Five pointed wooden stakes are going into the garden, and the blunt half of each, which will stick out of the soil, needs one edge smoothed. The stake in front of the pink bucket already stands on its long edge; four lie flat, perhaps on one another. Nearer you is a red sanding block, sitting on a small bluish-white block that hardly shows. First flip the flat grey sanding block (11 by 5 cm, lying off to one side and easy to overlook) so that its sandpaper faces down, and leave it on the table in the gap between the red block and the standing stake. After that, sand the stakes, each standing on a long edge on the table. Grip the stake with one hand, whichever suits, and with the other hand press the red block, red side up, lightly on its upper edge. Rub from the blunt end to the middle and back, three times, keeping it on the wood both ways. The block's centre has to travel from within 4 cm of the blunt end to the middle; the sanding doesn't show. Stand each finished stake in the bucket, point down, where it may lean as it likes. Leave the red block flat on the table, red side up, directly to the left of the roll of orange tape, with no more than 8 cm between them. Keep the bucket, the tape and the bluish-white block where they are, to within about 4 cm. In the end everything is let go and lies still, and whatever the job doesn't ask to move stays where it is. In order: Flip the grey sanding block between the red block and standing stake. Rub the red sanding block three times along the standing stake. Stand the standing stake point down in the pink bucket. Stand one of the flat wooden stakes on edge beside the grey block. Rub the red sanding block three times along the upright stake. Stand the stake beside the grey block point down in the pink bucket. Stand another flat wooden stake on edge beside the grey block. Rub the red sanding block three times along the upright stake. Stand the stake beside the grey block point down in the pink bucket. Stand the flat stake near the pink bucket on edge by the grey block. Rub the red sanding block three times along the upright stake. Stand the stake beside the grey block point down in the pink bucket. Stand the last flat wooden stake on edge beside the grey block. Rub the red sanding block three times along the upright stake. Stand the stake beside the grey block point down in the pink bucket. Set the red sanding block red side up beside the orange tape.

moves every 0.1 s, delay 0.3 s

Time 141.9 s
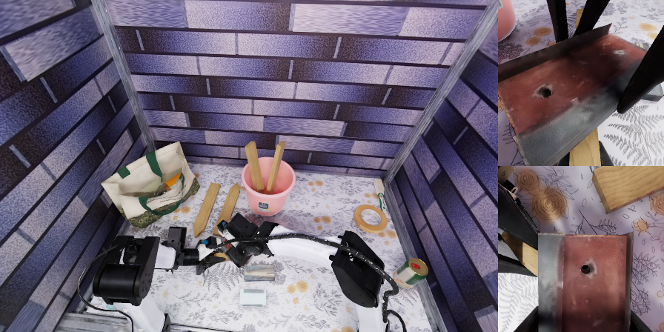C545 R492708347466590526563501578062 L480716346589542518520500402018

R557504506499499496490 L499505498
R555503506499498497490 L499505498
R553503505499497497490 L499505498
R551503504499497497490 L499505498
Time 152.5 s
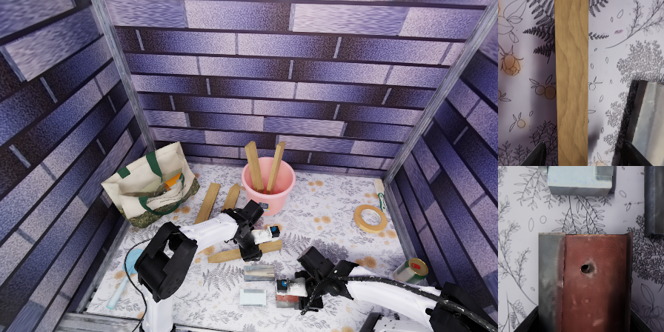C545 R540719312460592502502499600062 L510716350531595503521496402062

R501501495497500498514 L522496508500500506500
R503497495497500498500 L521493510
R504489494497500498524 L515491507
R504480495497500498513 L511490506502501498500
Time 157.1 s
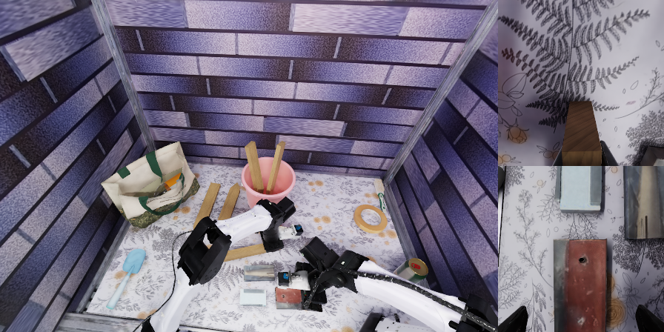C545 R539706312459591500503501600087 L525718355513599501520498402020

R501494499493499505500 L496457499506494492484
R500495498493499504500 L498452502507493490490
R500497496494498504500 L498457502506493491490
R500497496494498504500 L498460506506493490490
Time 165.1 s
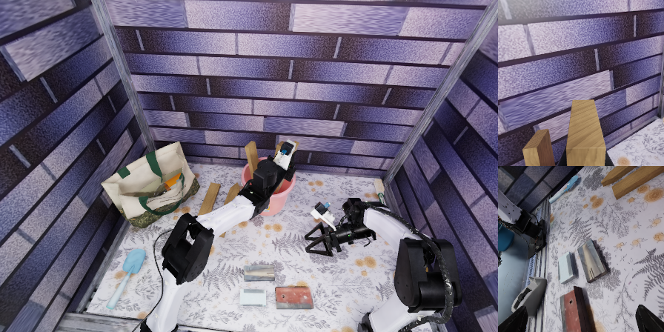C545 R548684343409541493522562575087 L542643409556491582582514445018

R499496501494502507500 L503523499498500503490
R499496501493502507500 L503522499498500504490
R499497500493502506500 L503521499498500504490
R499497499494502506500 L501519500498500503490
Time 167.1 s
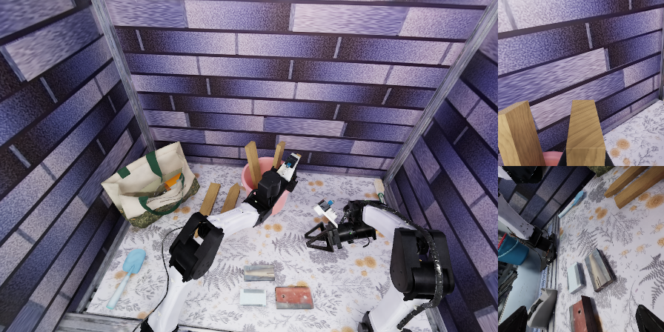C545 R549683345405530494518571568087 L545656409557495582581520445018

hold
hold
hold
hold
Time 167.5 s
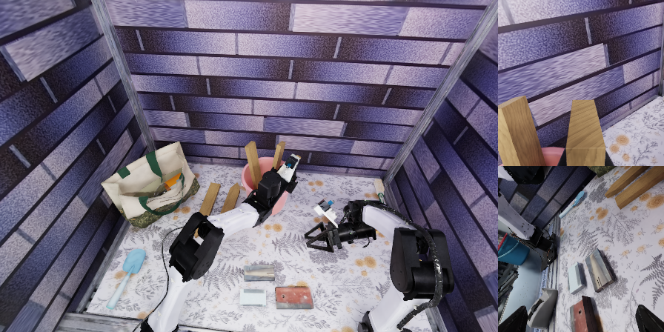C545 R549683345405530494518571568087 L545658409557497582581520445018

hold
hold
L500499500501500500514
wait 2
L500500500500500500490
L500500500500500500489
L500500500500500500493
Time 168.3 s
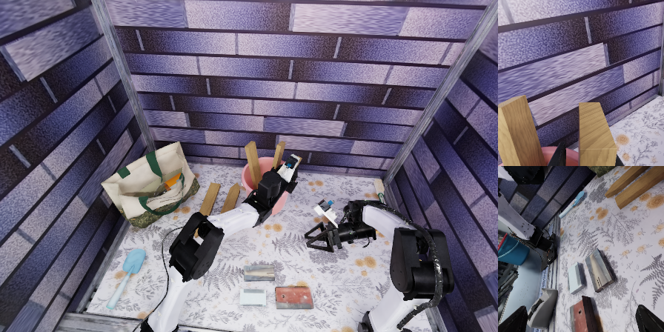C545 R549683345405530494518571568087 L545658409557497582581520445030

hold
hold
hold
L500500500500500500527
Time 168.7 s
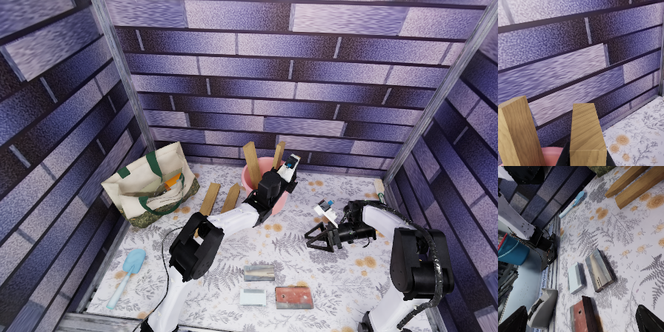C545 R549683345405530494518571568087 L545658409557497582581520445020

L500500500500500500527
L499499500500500499538
L499499499500500499524
L496497494501500499513
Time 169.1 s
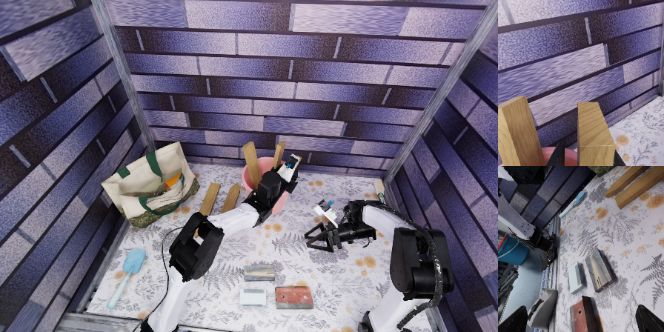C545 R549683345405530494518572568087 L545658409557497582581520445039

L492496489
L487491479
L482478471502500498500
L476466464502499497500
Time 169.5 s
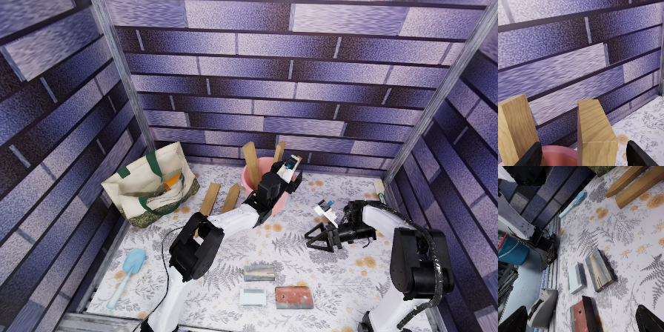C545 R549683345405530494518572568087 L545660408557498582581520445070

L473465462500498497500
L477471470500498497500
L475483474496497498500
L471497475491497500500
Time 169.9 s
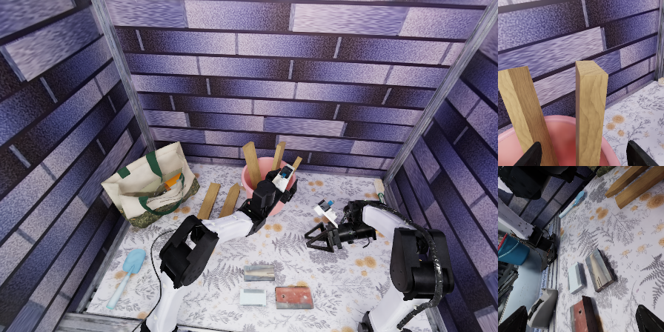C545 R549683345405530494518572568087 L539664400557503582580521444070

L469505475488497502500
L466505476487496502500
L464506477486495502500
L460511477484494503500
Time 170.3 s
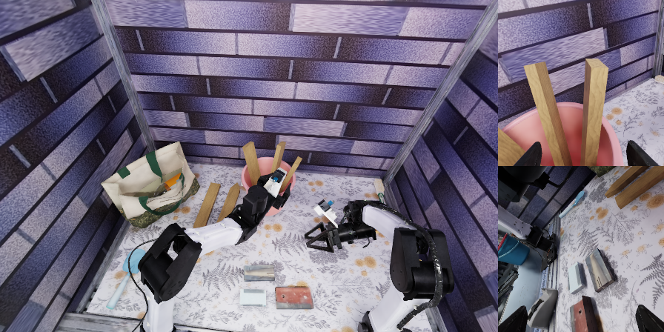C545 R549683345405530494518572568087 L531661392555507583581519445070

L468509485487495503500
L466511486486495503500
L463515485484494503500
L459518481482494504500
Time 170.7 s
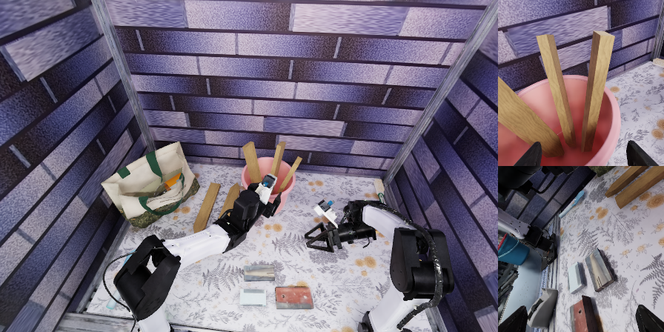C545 R549683345405530494518572568087 L521664385552520583582515445070

L457518481481494504500
L458520481480494504500
L466520484482495503500
L467526485480495504500
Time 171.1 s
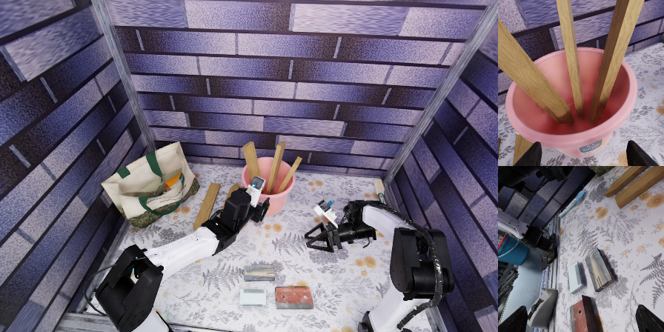C545 R549683345405530493518572568087 L510668381545533583585511449070

L466529486478494504500
L463532489475493505500
L464530492475492504500
L468529497476492503505
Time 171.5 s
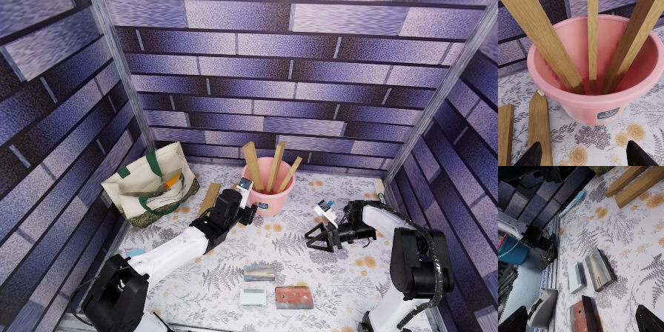C545 R549683345405530494518571568087 L500674379538548579588508453070

L472534500475493504505
L481529497480495503500
L484530499480495503500
L484530501481495503500
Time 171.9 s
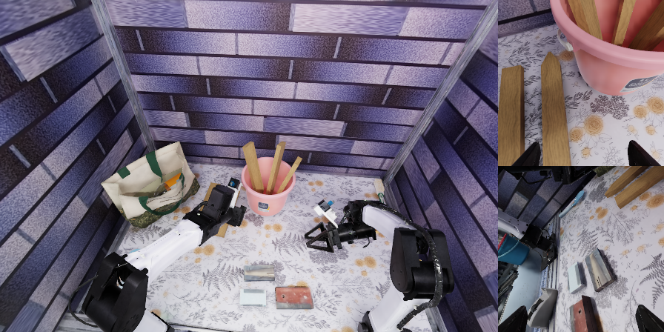C545 R549683345405530494518571568087 L488684379527566570592504461073

L487523505484495502500
L485528506484494502500
L486530507483494502500
L489522506486495501500
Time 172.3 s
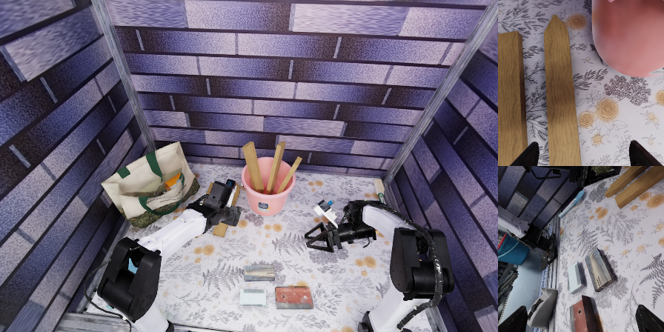C545 R549683345405530494518571568087 L483694382520579558594502466074

L489522507487495501500
L490521506488496501500
L493518508491497501500
L494517507492497500500
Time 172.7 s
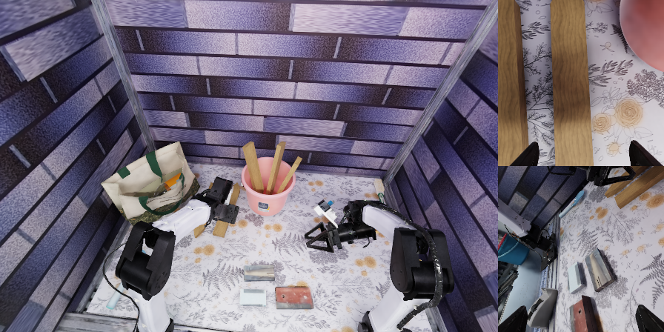C545 R549683345405530494518571568087 L479704386514587548596501471074

L496510501494498500500
L498503500496498499500
L498499499497499499500
L499498498497499499500
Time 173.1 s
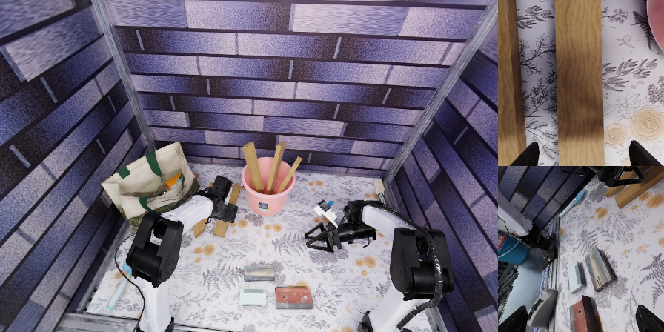C545 R549683345405530494518571568087 L477711389511590542596501473074

L498498498
L498498498
L498498498497499499500
L498499498
L499502500
L500505501499499500500
